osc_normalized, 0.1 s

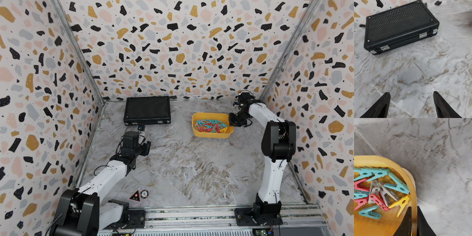R 476 -277 74, 25 14 -96, -8 -98 -17, 5. L 334 239 122, 78 -11 -62, -23 -97 -11, 68. Camera -134 80 879, 64 -3 -77, -2 -100 2

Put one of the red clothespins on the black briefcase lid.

[-0.069, 0.050, -0.002, 0.004, 0.000, 0.009, 1.00, -0.025, -0.044, 0.016, 0.031, 0.043, -0.037, -0.23]
